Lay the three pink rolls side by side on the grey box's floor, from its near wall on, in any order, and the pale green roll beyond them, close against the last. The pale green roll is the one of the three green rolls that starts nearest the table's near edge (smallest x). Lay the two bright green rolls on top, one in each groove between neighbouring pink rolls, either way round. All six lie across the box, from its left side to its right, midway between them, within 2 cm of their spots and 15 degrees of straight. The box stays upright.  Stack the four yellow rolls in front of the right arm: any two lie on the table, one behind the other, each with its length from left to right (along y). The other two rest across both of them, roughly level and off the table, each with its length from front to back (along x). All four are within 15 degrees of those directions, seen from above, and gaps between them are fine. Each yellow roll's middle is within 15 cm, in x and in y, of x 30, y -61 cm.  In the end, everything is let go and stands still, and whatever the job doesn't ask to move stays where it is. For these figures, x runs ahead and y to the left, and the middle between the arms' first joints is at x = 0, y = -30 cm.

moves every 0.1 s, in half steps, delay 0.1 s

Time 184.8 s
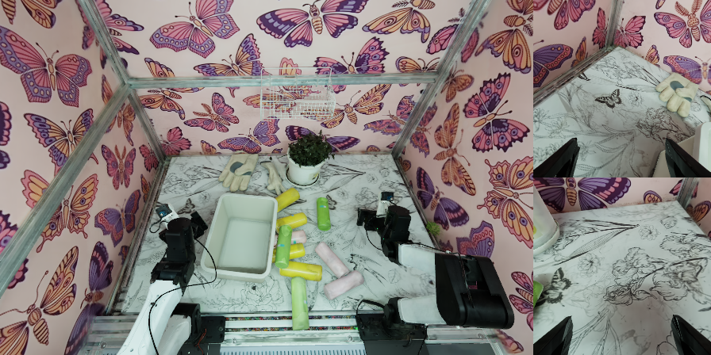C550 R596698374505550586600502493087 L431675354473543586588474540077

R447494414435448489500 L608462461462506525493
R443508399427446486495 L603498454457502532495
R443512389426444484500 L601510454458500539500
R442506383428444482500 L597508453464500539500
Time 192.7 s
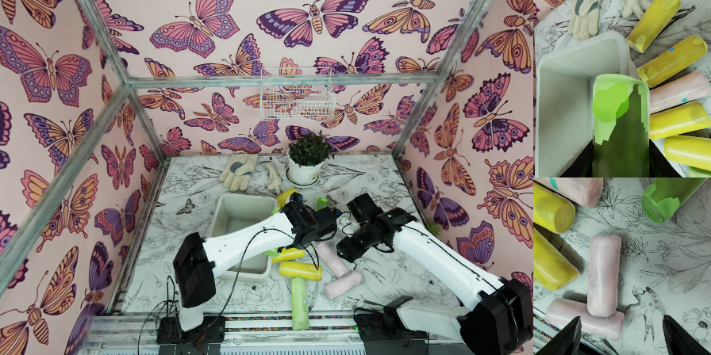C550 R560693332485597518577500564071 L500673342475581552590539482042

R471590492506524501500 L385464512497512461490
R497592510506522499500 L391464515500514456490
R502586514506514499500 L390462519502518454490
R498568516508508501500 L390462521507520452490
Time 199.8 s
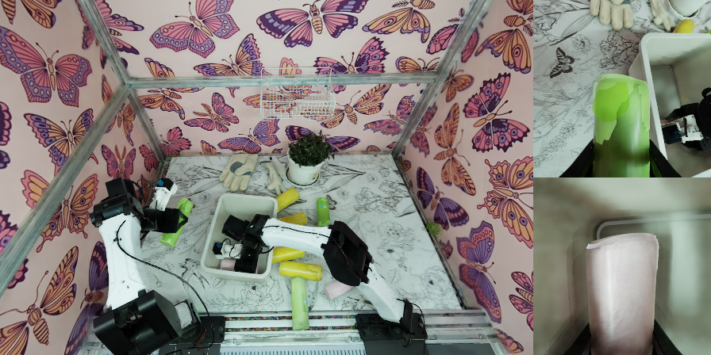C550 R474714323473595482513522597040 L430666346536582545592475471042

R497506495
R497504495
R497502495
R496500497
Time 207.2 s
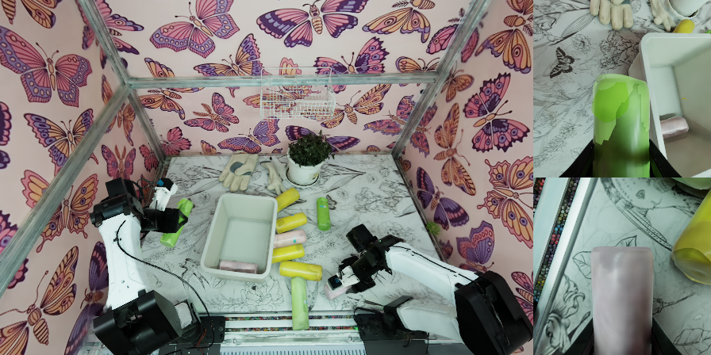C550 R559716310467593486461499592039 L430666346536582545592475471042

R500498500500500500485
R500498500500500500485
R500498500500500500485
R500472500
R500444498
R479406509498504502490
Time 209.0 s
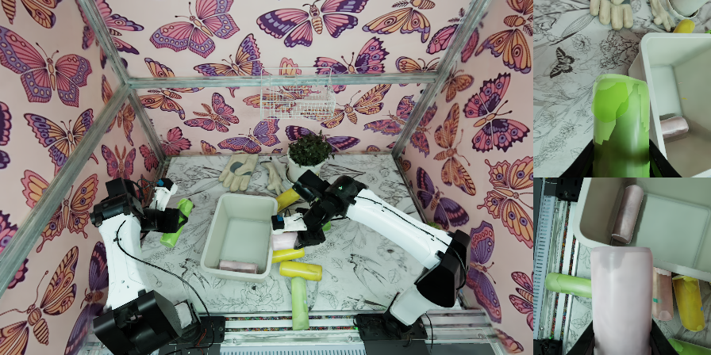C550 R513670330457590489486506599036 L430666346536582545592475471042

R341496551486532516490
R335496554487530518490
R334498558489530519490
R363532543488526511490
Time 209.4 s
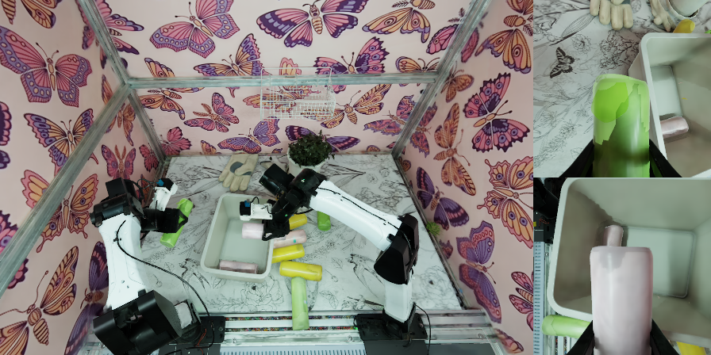C550 R490672338453588489500512599036 L430666346536582545592475471042

R395568526486520500490
R443606504482514485490
R466620497484508482490
R483622494488506482490
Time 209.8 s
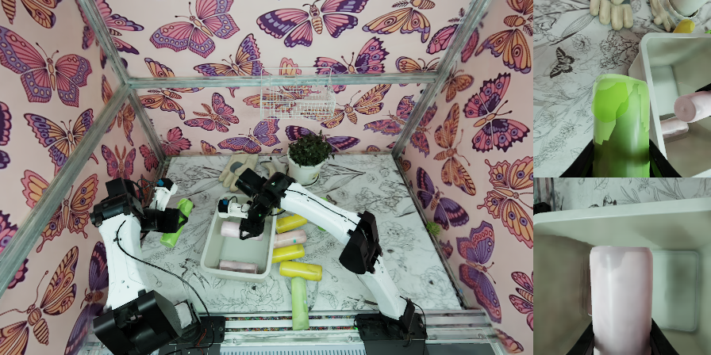C550 R476685342455588486510520598036 L430666346536582545592475471042

R487620494492504487490
R482620498499502496490
R477620503
R473594490505500507490
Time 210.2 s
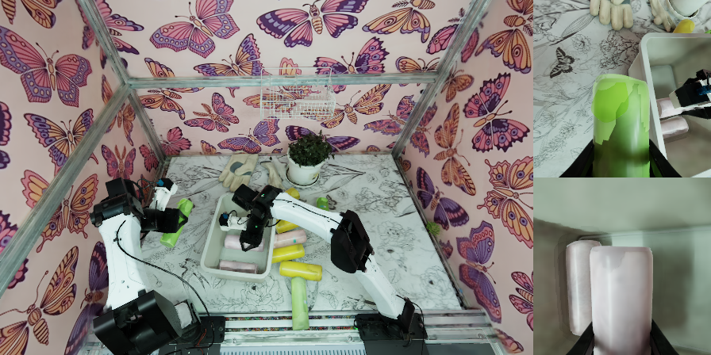C550 R477704340465592481514525596036 L430666346536582545592475471042

R466564481507500509490
R462532470507500511490
R463514464506500513490
R471502476507502511490
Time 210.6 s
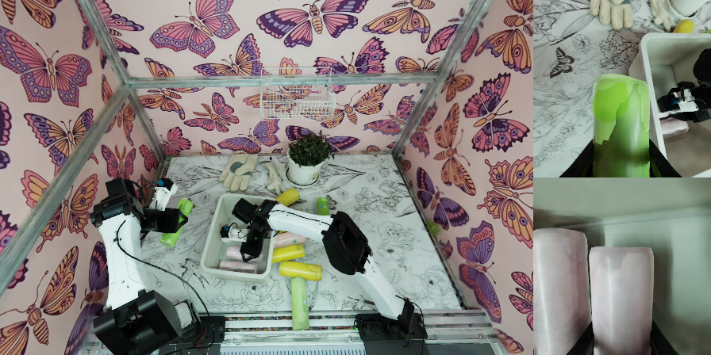C550 R476715336466592481513525596036 L430666346536582545592475471042

R480498485505502507490
R483498492503502505490
R485498494
R487498494503500506490
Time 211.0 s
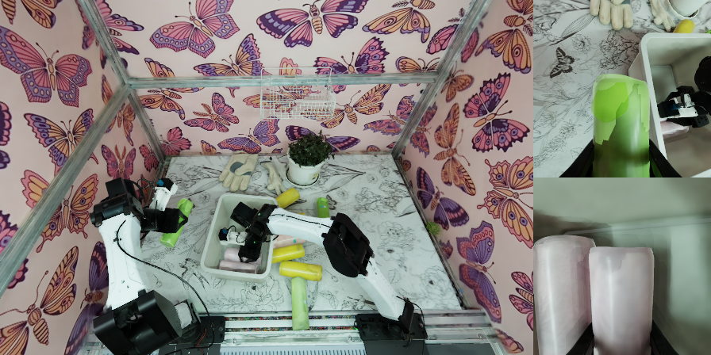C550 R475715334464592482514524596036 L430666346536582545592475471042

R487498494503498506490
R487498494
R486498496
R490498497
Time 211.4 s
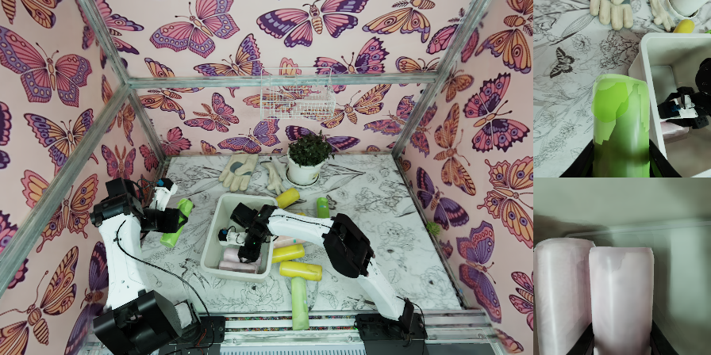C550 R474715334463591483514523596036 L430666346536582545592475471042

R494500501
hold
hold
hold
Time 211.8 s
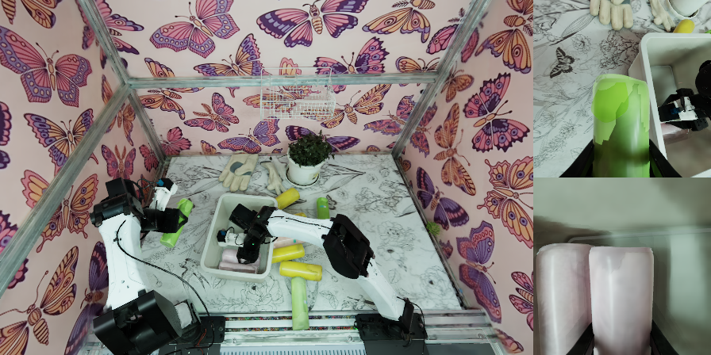C550 R473715333462591483513523596036 L430666346536582545592475471042

R501502506500500500516
R501504508500500500516
R501504508500500500513
R508506503
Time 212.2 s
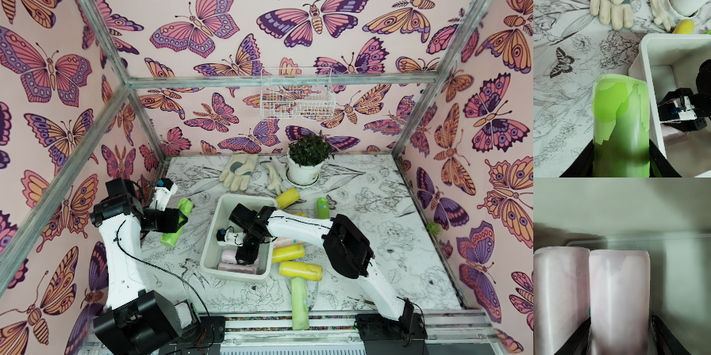C550 R472715334461591485513522597050 L430666346536582545592475471042

R509492495
R510476489497500495500
R508460483495500495500
R507444477495500495500
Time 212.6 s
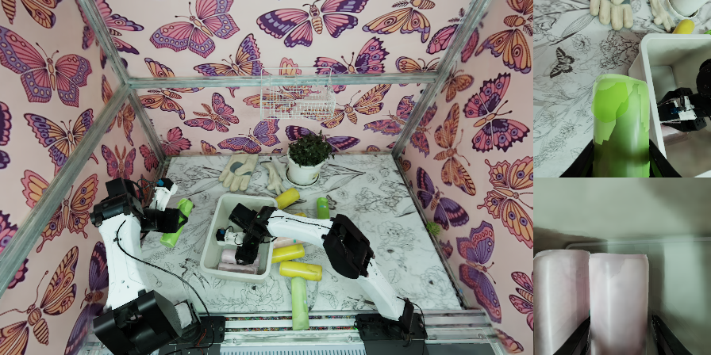C550 R472715334460591485513522597051 L430666346536582545592475471042

R504420486
R501402494
R500370500500500502500
R504354503501500504500
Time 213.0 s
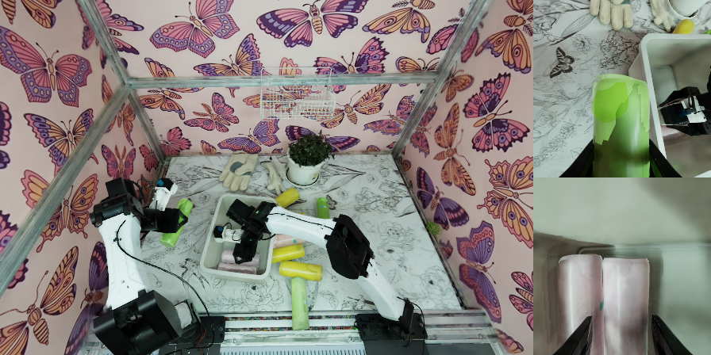C550 R471709334461591485513522597051 L430666346536582545592475471042

R514342498503500510500
R521332493506500515500
R545338484505502509516
R561340484507502505516
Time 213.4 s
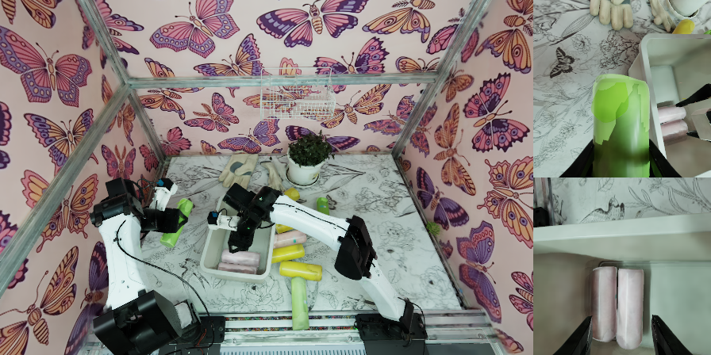C550 R468686336453588489511518598054 L430666346536582545592475471042

R604392476504504488520
R646448468500504472512
R675490464501504462507
R681506473504504460500
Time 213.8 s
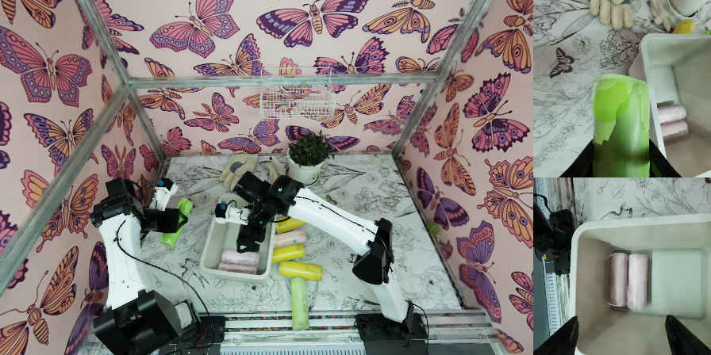C550 R477670332453588491511516598077 L430666346536582545592475471042

R674522480509504467500
R668534483512504471500
R656554483515502476500
R639564491521502483500
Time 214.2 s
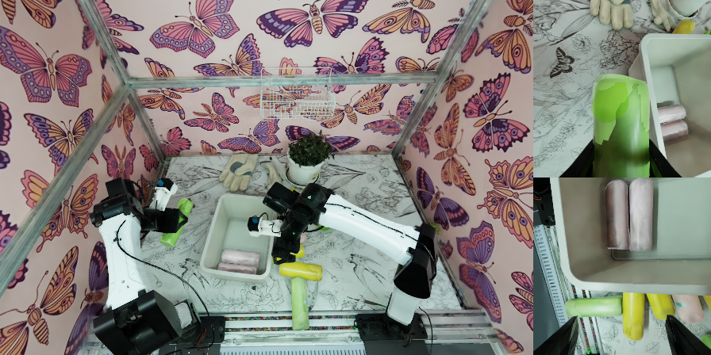C550 R507676324471595491516514598078 L430666346536582545592475471042

R624572497522502487500
R615572500522502489500
R588554508521500493500
R567538511519500495500
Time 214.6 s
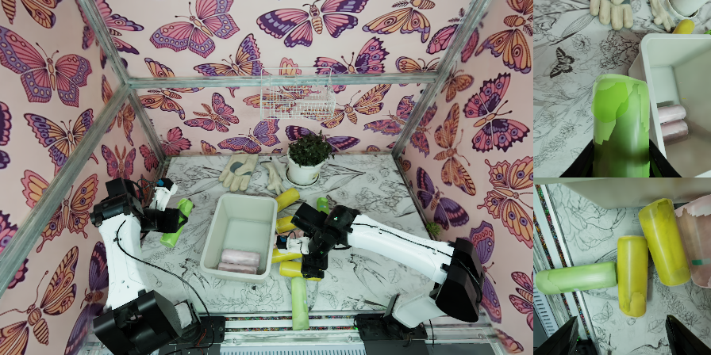C550 R528690319479598497517506598078 L430666346536582545592475471042

R536514517514500498500
R520500515510500497500
R512492514506500499500
R515492510
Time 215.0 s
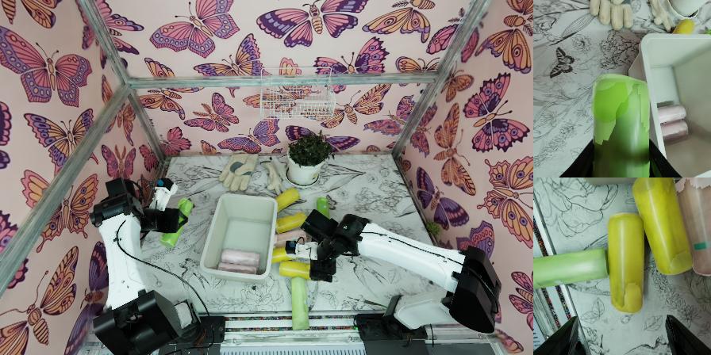C550 R533694320479598503517501599078 L430666346536582545592475471042

R517494506
R518494504
R516494502
R512498500
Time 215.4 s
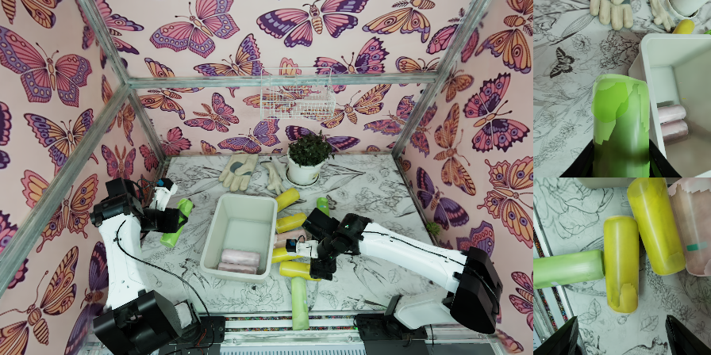C550 R533693321478598505517499599078 L430666346536582545592475471042

R508498499
R506498499
hold
hold
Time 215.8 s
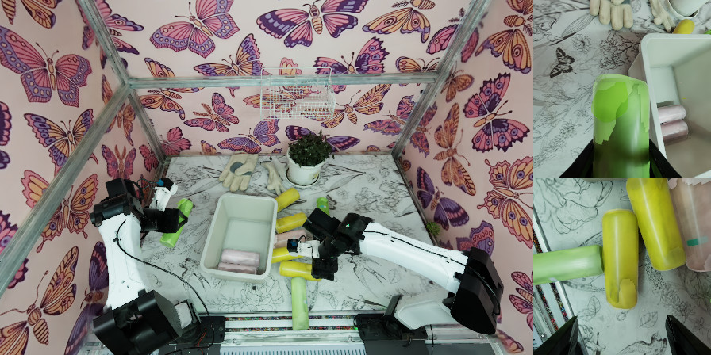C550 R534693321480598504517499599078 L430666346536582545592475471042

R498498502
R496498501
R496498501
R496498501
R496498501
R498498502
hold
R496518501
R494538499
R494570499500498500500
R497596495
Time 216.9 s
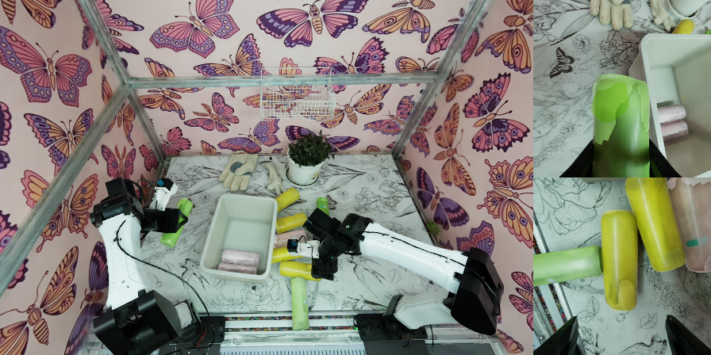C550 R534695321480598505517499599078 L430666346536582545592475471042

R494600497
R492592503
R489576505
R489566505
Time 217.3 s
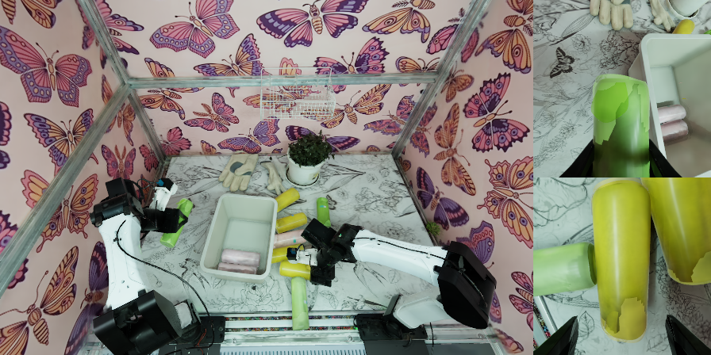C550 R535708320481598503517500599078 L430666346536582545592475471042

R494548503
R496532501
R498522498
R503520494
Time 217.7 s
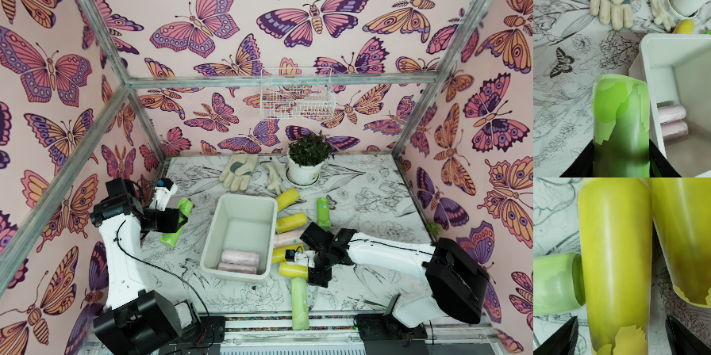C550 R533713322479598505517499599078 L430666346536582545592475471042

R505520493497498495500
R507520491497498494500
R507518491497498494500
R505512493
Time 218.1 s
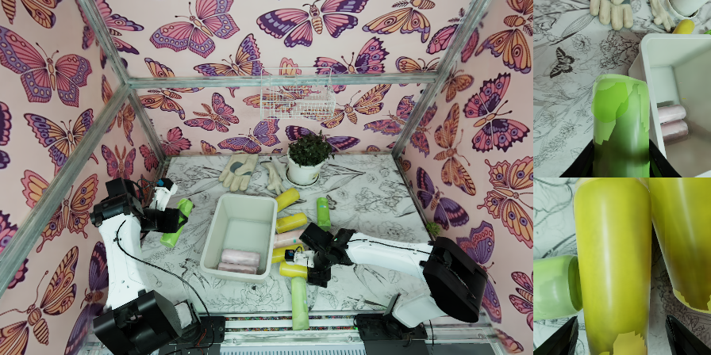C550 R533714322479598505517499599078 L430666346536582545592475471042

R503506494
hold
hold
hold
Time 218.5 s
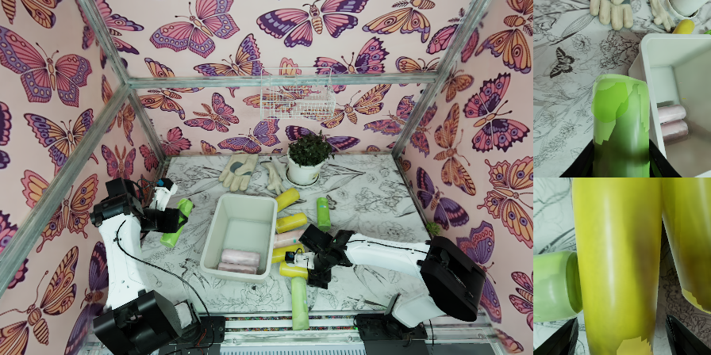C550 R534715321481598504517499599078 L430666346536582545592475471042

hold
R500500500500500500460
R500500500500500500460
R500500500500500500460
R500500500500500500477
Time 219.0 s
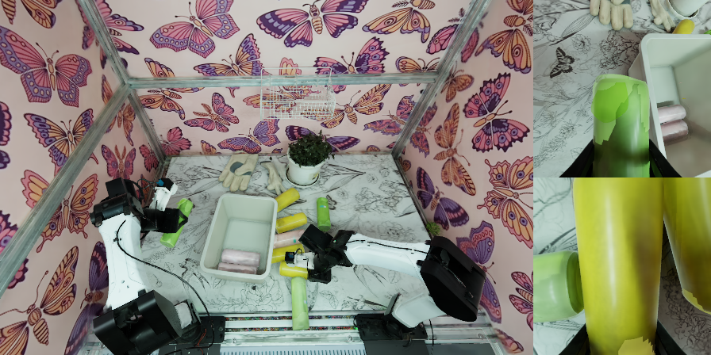C550 R534715321481598504516499599044 L430666346536582545592475471042

R500500500500500500478
R500500500500500500478
R500472500
R500446500
R518408515500498502490
R532376531501496504490
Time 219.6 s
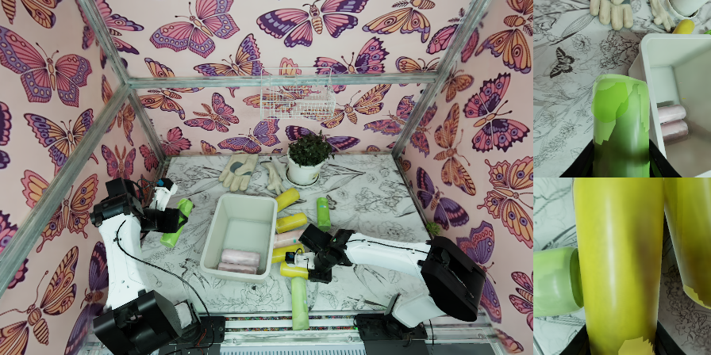C550 R535715320482598503516500599044 L430666346536582545592475471042

R571386554503494506490
R606412565499490504490
R632458565496486499490
R635482559494478499490
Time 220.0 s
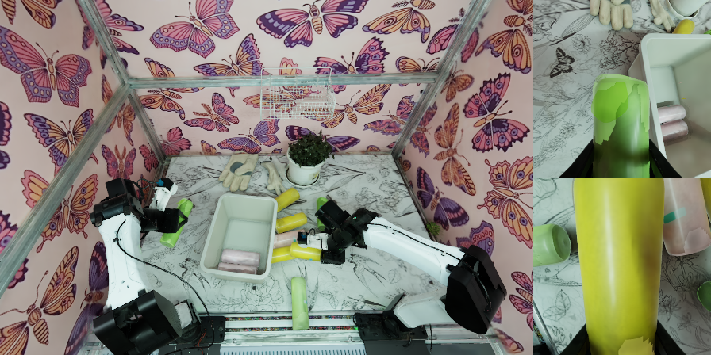C550 R546699332481598507518497598044 L430666346536582545592475471042

R625492562495474503490
R617494571497470508490
R615496577499470508490
R614496579501470508490
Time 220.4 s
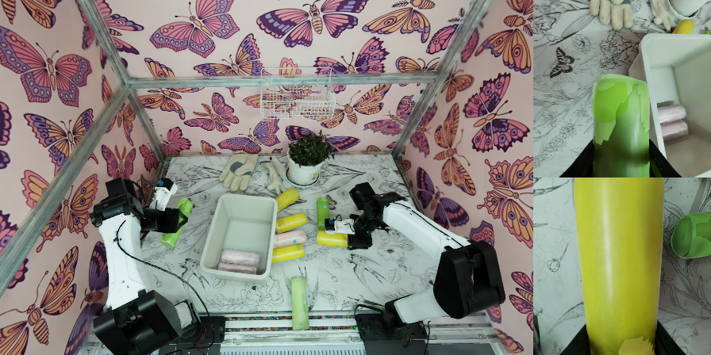C550 R567700342484599503516500599044 L430666346536582545592475471042

R615496577503470508490
R615498577503472510490
R598514564501476510490
R582532552501478508490
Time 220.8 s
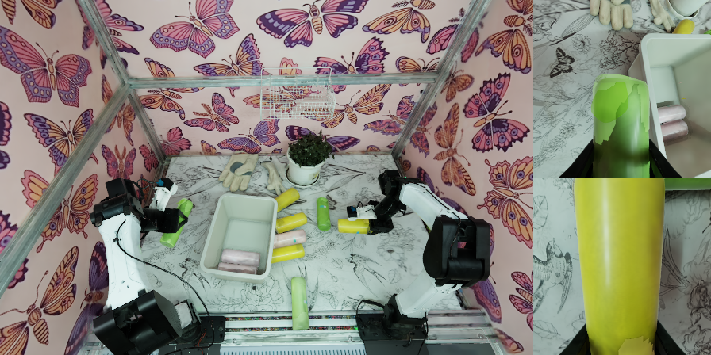C550 R591702358483598502507499600044 L430666346536582545592475471042

R541550524499482508490
R514558512501486508490
R499546508503492506490
R496538501503496506490
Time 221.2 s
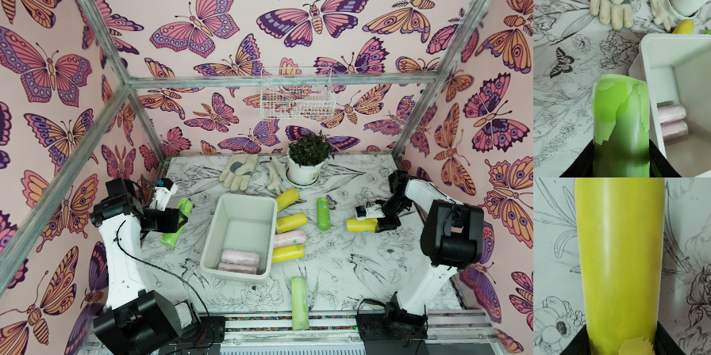C550 R599711363482598499499501600044 L430666346536582545592475471042

R496520501503500506490
R498508502501500506490
R496500501501502506490
R496500499499502506490
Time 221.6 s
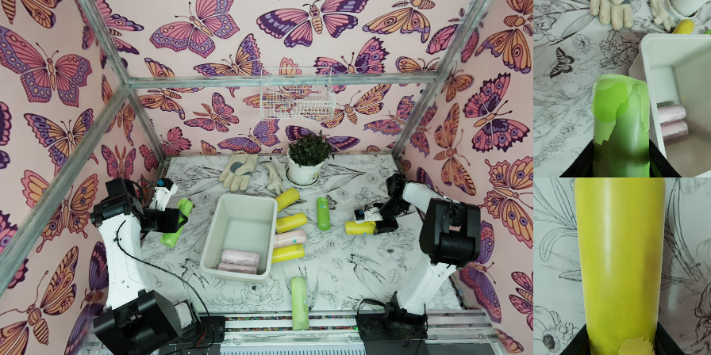C550 R599715363481598500497499600044 L430666346536582545592475471042

R496500497497502506490
R497500495497502506490
R495500495497502506490
R497498495
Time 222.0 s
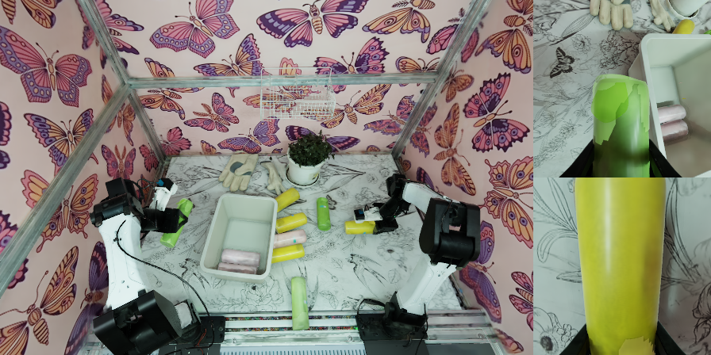C550 R599715363481598501497499600044 L430666346536582545592475471042

R499498496
R499498496
R499498496
R499498496
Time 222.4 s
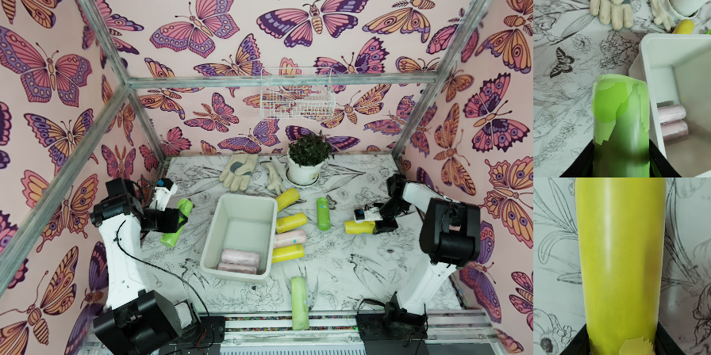C550 R598715363479598501498499600044 L430666346536582545592475471042

hold
hold
hold
hold
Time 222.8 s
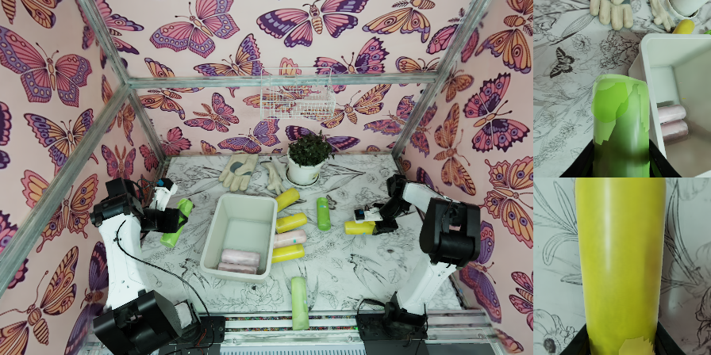C550 R598715363479598499498500600044 L430666346536582545592475471042

hold
R501498504
R501498504
R501500504502500500517
R501502504502500500517
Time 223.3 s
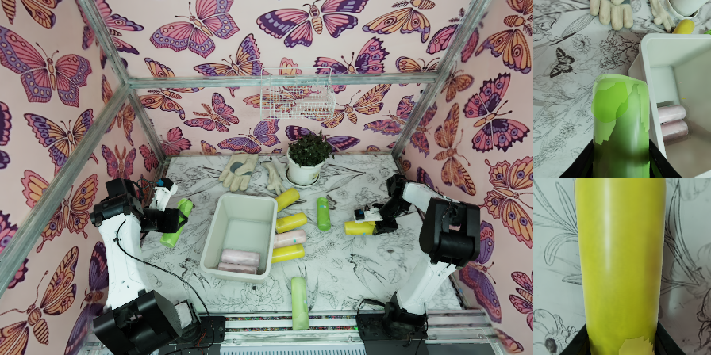C550 R598715362478598499498501600045 L430666346536582545592475471042

R501502504502500500514
R502502502
R502478502
R502454502
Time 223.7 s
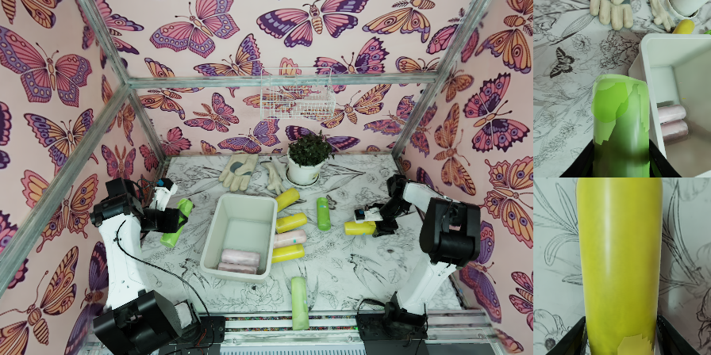C550 R598715363478598499498501600059 L430666346536582545592475471042

R502412502
R500378498
R466372497500494502500
R432380493497488506500
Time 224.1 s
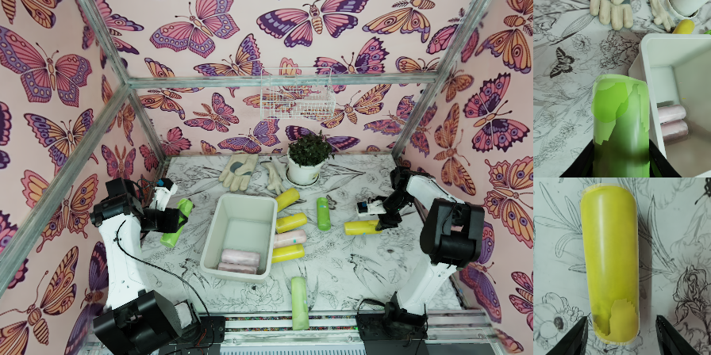C550 R599704366478598501498499600059 L430666346536582545592475471041

R386426490491484509500
R356464490488482511500
R345488495486484512500
R350500505488486511500
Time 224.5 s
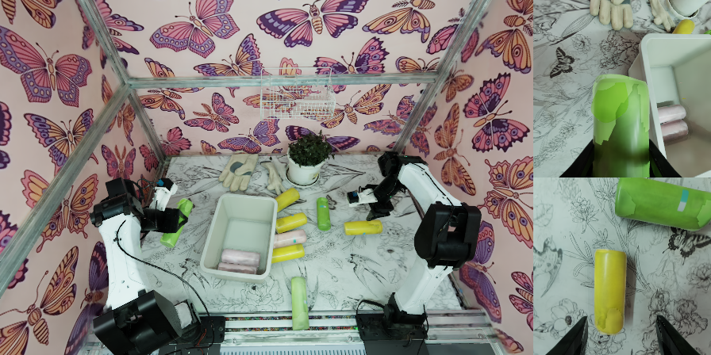C550 R582692367475597498487499599059 L430666346536582545592475471041

R355506514488488511500
R354506516490490511500
R352502516490490511505
R352502516492490511505
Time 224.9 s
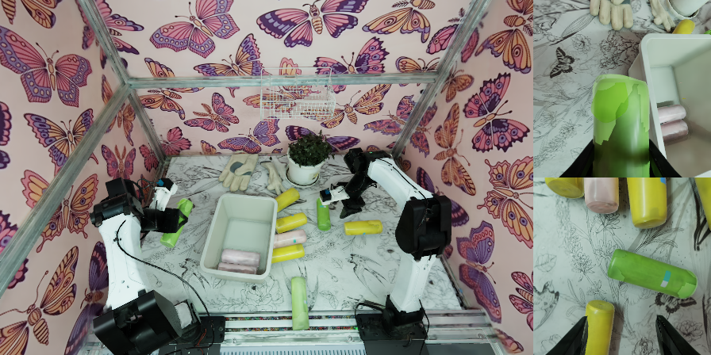C550 R559693370471595491477502597060 L430666346536582545592475471041

R355502512492488511500
R361504509490488511500
R388504505491492509500
R415504500491494505500
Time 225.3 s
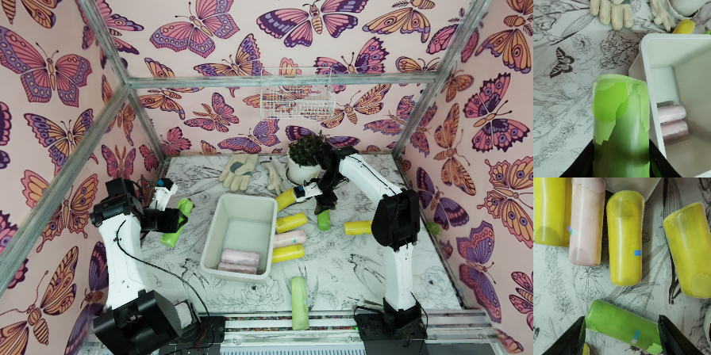C550 R536693375466593487468502595063 L430666346536582545592475471041

R455502492492498503500
R479500489494500501500
R491500489494502499500
R493500491
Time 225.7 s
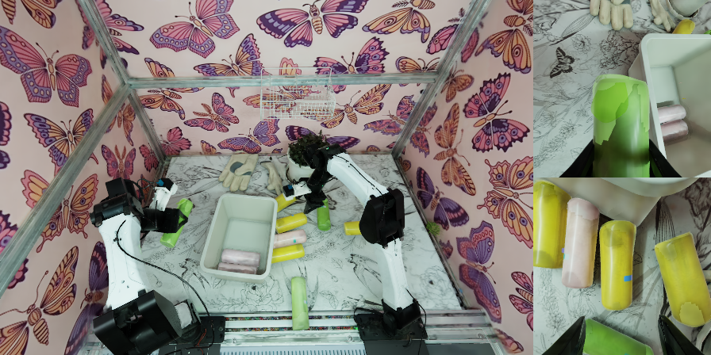C550 R528693375465592484467504594063 L430666346536582545592475471041

R491500493
R491502495
R491502495
R492502497
